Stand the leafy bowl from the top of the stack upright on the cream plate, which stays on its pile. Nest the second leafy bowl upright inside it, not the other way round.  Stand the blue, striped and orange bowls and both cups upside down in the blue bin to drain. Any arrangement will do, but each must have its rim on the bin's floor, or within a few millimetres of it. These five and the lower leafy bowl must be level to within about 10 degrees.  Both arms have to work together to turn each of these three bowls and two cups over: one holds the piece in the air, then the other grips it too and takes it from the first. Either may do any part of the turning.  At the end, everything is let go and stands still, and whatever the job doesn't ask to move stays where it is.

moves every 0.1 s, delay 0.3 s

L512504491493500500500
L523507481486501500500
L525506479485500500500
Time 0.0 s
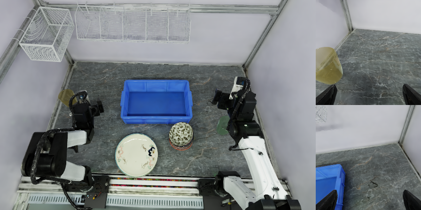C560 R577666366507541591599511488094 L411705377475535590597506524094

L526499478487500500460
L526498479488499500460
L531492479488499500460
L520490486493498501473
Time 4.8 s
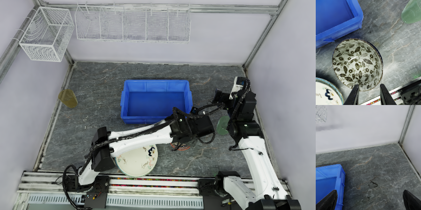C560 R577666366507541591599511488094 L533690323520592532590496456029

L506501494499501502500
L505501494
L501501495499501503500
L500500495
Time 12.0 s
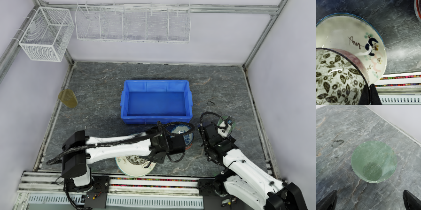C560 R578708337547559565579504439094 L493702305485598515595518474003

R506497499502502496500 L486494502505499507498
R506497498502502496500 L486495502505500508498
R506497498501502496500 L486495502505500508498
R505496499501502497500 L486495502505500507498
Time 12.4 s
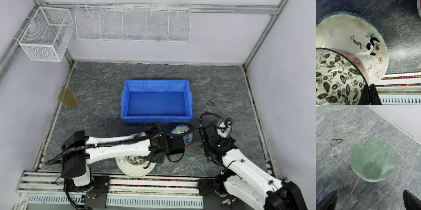C560 R578709336548560565579503439094 L492703305485598515595519475003

R503497499501502498500 L487495502503500507498
R502498499 L490496501502500505498
L493497501501500503498
L497498500
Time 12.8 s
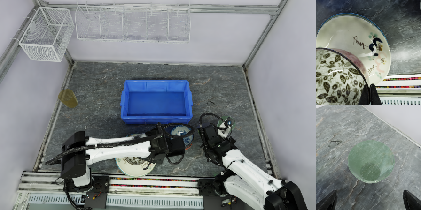C560 R578708336549558565578502438094 L492702305483597518595521476003

hold
hold
hold
hold
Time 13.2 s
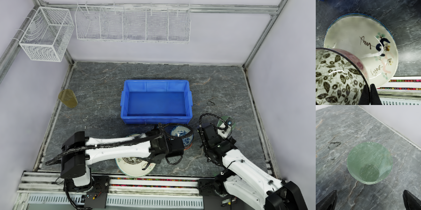C560 R579708336551557565578502437094 L489702306478596520594526476003

hold
hold
hold
hold
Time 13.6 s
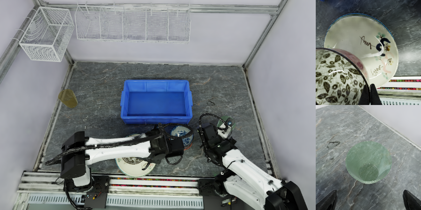C560 R579708336551557564578501437094 L489701306478596520594526476003

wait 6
R500500515503497501500 L505511504501500498498
R501501529505494502500 L508521509502500497498
R507507535505495502500 L507527509503500498498
R509513533504495501500 L502530510
R510519525502495500500 L500527508
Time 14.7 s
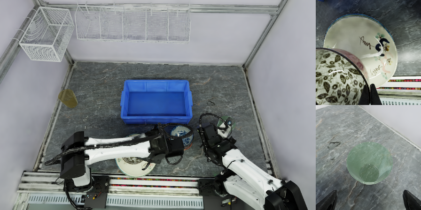C560 R580708337551556565578502437094 L489702306480596521594525476003

R510519520502495501500 L499526507
R508516516502496501500 L497523506501500504498
R506514513502496501500 L495521506501500505498
R504513509501497501500 L495518506501500505498
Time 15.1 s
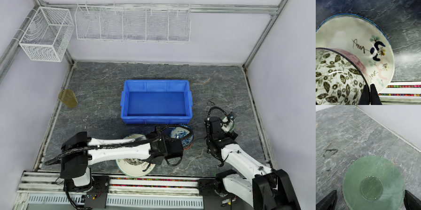C560 R584711345552556564577502436094 L491707306483596522595522476003

R505514505500498501500 L494516505500500505498
R503510502 L494514505500500505498
R501507500 L494513505500500505498
R499505499501497501500 L494513505500500505498
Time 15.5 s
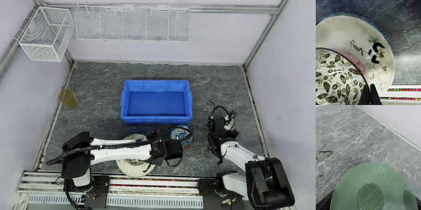C560 R588716349553556564577500436094 L491710306483596522595522477003

R499505498 L494513505500500505498
R499506498 L495511505500500504527
R500506497 L497506503501500502527
R500504498 L499502502501500500519
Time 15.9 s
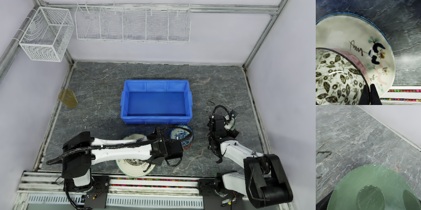C560 R589717349552556564577500436094 L490711307482596522594523477003

hold
R499499501 L501501499
L502500499
R500500500500500501460 L502500499
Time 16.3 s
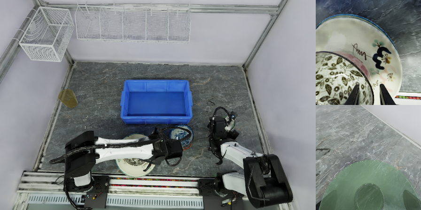C560 R589718348551557564578500438094 L489713308479595523593527477028

R500500500500501500460
R500500500500501500460
R500500499500501500460
R500499499500501500460
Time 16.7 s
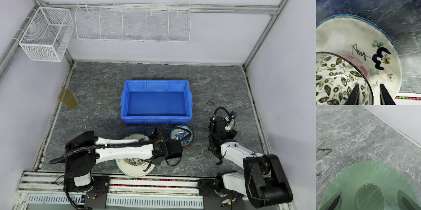C560 R589718349550557565579501438078 L489713308479595523594526477028

L502489495
L503478492498500500500
R501499494495500500490 L509470497498499492500
R500498488491500501490 L516465502498499484500
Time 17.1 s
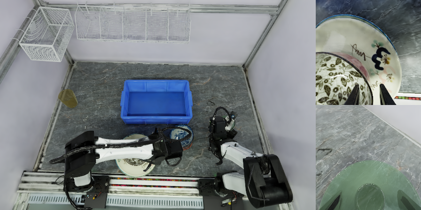C560 R589718349550557565579501438078 L489713308479595523594526477028

R493487488492499507490 L511467507498497477540
R484476493494498514490 L508467512498496473540
R478465499499497518490 L505472514498496473540
R475462502501496520490 L504478512497497476520
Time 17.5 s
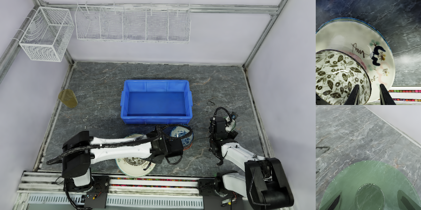C560 R589718347550560563578500438078 L491707308485596522595520477037

R477471500500496518490 L508484508497499479511
R474472500500496519490 L509484509498500478500
R471470501501495520490 L510482510499500477500
R472469503503495518490 L510481510499500478500
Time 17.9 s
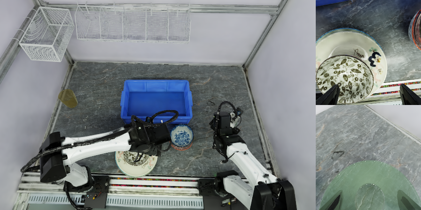C560 R585707347542563565578512438078 L489700313503598521599500484086

R470465504505495519490 L511477511500500476500
R467464504505496521490 L512477512500500475500
R469467504504496519490 L511479510500500477500
R467465505505496520490 L512475511501500476500
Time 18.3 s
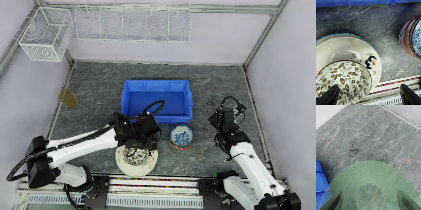C560 R578697348528567569575529441078 L488696317521596519598481489087

R465465504506496521490 L513474512502501474500
R468468504505496519490 L512475512502501476500
R466466505507495520490 L512472513502501475500
R463464506507495521490 L514469514503501473500
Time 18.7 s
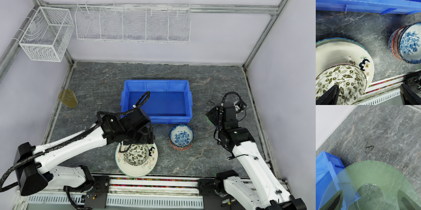C560 R571688349515568572570544444078 L487693321536591518593464494087

R466467505507495519490 L513472512503501476500
R462464506508495521490 L513469513504501475500
R460465507508496522490 L513466515505501473500
R463466507508496520490 L512468514505501475500
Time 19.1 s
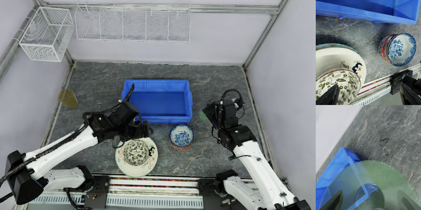C560 R563682350503566575564557448078 L486690325549585519587450500087

R460463509509496521490 L511466515505501474500
R457462511511496523490 L512462515505501472500
R460464511510496521490 L511464514505500475500
R457462511511496522490 L510462514506500474500
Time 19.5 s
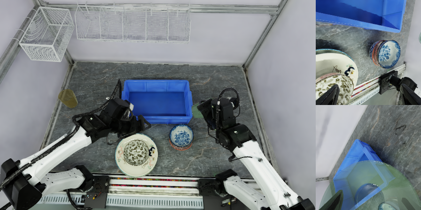C560 R553676351489562578553570452078 L485686329563575521576435504087

R455461512512496523490 L510459515507500472500
R458461511512496521490 L508461515507500475500
R456461511512496523490 L508458515508501474500
R455461510512496524490 L508455515509501473500
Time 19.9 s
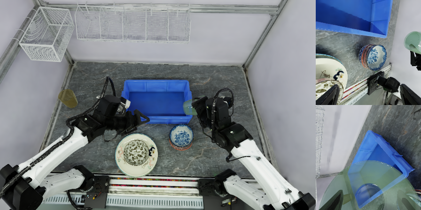C560 R544672352479556580544578456078 L485682333573565523565424508087

R458464509512496522490 L506457513509501475500
R456466509511496523490 L505455513509501474500
R455469508511497523490 L504452513510501473500
R458474507510497521490 L503454512510501475500
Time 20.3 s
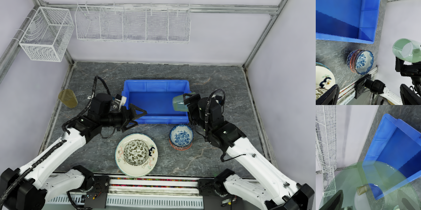C560 R530667353466545582529588463078 L484678339582549529547413514087

R457477505510497522490 L503453511511501475500
R458477505510497522490 L502451510512501476500
R458476505510497522490 L501453509512501477500
R471477504509498517490 L502459505511502482500
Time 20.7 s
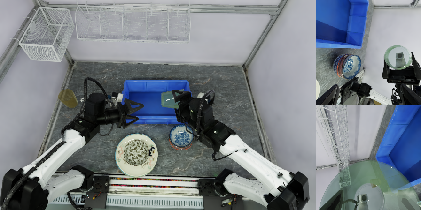C560 R519663354456535583516594469078 L483674343587536533532407517087

R478483503507499513490 L503468503510503486500
R483488501506498509490 L502475501508503489500
R482495499504497506490 L501481502507502490500
R483500498503497504490 L500483501507502492500
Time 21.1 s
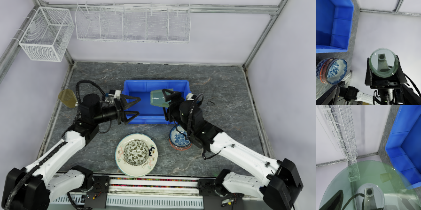C560 R508662355449525583503596473078 L482668347591520538514402516087

R484499498503497503490 L501482500507503493500
R486497499503498503490 L501481500508503493500
R488496499503498503490 L501482499508503494500
R488496499503498503490 L501484499508503494500
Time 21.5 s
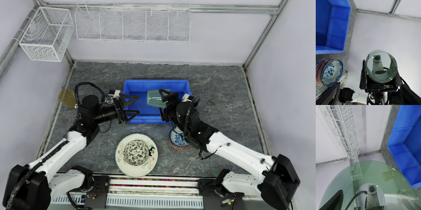C560 R503663355447522582499596473078 L481668349591514539508402518087

R488495499504498504490 L501484499507503494500
R488495500504498504490 L502483499508503495500
R491494500504498503490 L502482498508503495500
R493492500504498503490 L502481497509503496500
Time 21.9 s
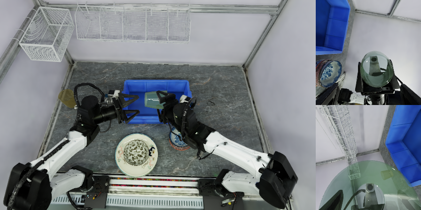C560 R501665355447523581500596472078 L481668349591512540505402519087

R494491500504498503490 L502482497509503496500
R494491500504498503490 L502482497508503497500
R494491500504498503490 L502483497508503497500
R495492499503498503490 L502484497508503497500
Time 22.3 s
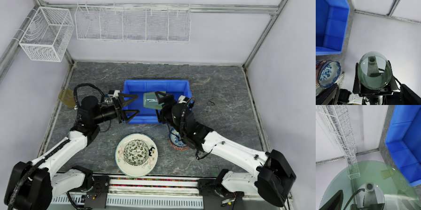C560 R500666355446523581500596472078 L481668350591511540503402520087

R495495499502498502490 L502486498507502497500
R496497499 L501489499505502498500
R498500499 L500494499503501499500
L500497500
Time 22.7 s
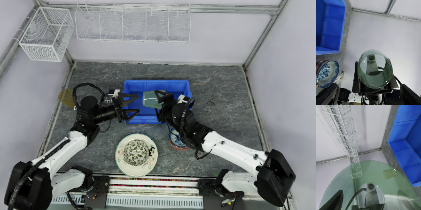C560 R499664355445520581497597474078 L481666349592508538502401516087

hold
hold
hold
hold
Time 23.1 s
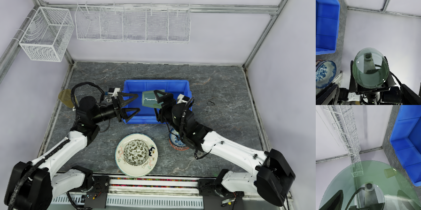C560 R498664355444519581497597475078 L481664349593505537500401513087

L507499507500498501500
L512498512500497502500
L513497515501496502500
L515495514501497502500
L513497511502497501500
L512498510502497501500
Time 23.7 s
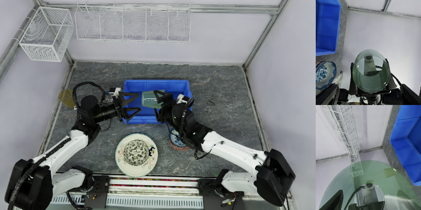C560 R498664355444519581497597475078 L482664350592506538501401514087

L510498508502498501500
L510495507502498501500
L510492507503499500500
L511494506503500500500
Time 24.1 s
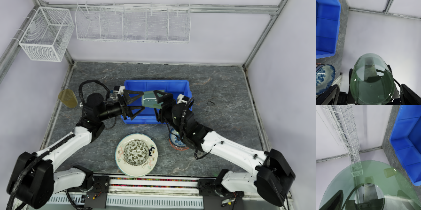C560 R498664355444519581497597475078 L487665352592508538502401515087

L509496505
L506495504
L504492503504499500500
L503491503504499500500
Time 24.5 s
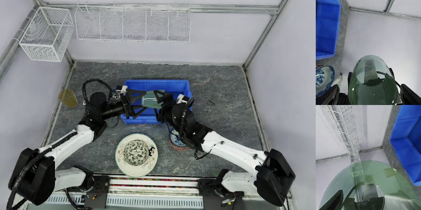C560 R498664355444519581497597475078 L489665353592508538502401515087

L503491503504499500500
L504491503504499500500
L503493503503499500500
L502497502
hold
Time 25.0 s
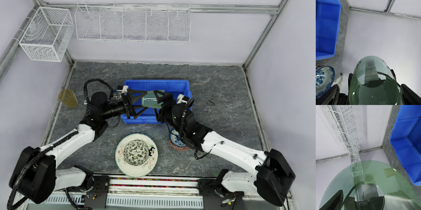C560 R498664355444519581497597475078 L490666354592508538502401516087

L500501501500500500460
L500501500500500500460
L500500500500500500460
L500500500500500500460
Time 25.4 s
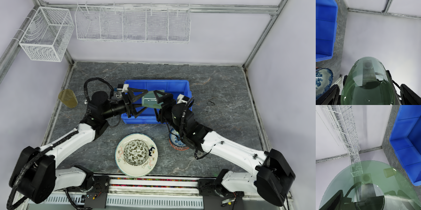C560 R498664355444519580497597475078 L491664354592507539502401513078

L500500500500500500460
L500500500500500500460
L500500500
hold
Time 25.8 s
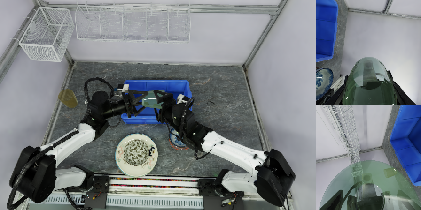C560 R498664355444519581497597475078 L491664354592507539502401513064

hold
hold
R500500500500500499517
R500500500500500499517
R500500500500500499515
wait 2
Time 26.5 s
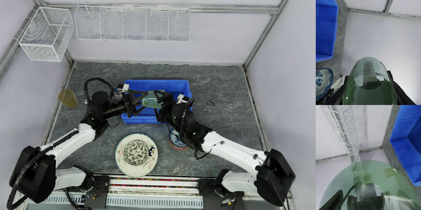C560 R498664355444519581497597475085 L491664354592507539502401513064

hold
R509501489499501498500
R518503477498501496500
R520504476497501496500
R520510471496497493500
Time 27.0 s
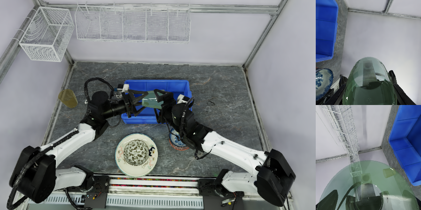C560 R499664355444520580498597475093 L491664354592507539502401513064

R519518469495493489500
R514523472494492488500
R513525477493489484500 L492509501498499506490
R512528482491486481500 L484519503496498512490
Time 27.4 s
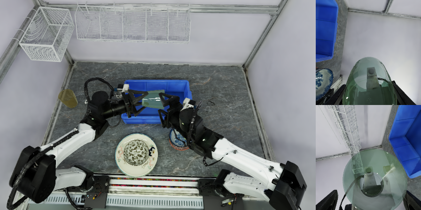C560 R504661347443520580499597475093 L491664354592507539502401513064

R515532485490483477460 L479523517495495518490
R519527487490482477460 L477520528495493523490
R511514489493486484460 L483513523496495518490
R510512487493485484474 L484519526495494520490
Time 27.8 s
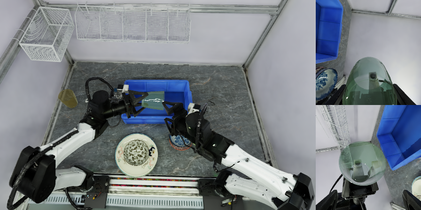C560 R510666340439533572515594470084 L489667355591513540508401515064

R512515487492484483484 L483527528492492523490
R511511491494487486500 L485524523492493519490
R513514492493487485500 L482521525494492521490
R513518489491485482500 L480522525494492523490
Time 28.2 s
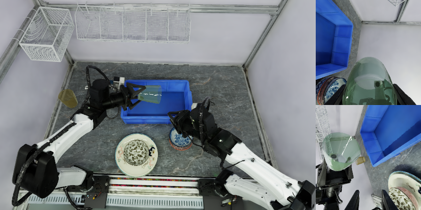C560 R515671337438549561536587466031 L486667365585528545524404514064

R518519491490484479500 L478521531493490527490
R520519490490482478500 L476522531493489528490
R521521487489482477500 L474524525492489530490
R522523486488481477500 L474526521492489530490
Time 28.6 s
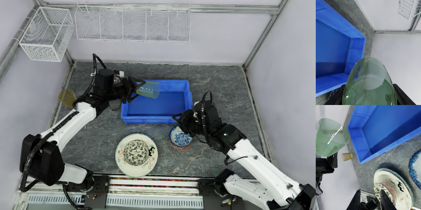C560 R520674336441562552552578465029 L484670375574544550541411518064

R523523485488482477500 L474526517491489531490
R524522486488482477500 L476526513491489531490
R524521486488482477500 L476525508491489531490
R525520487488483476500 L475524506491488531490
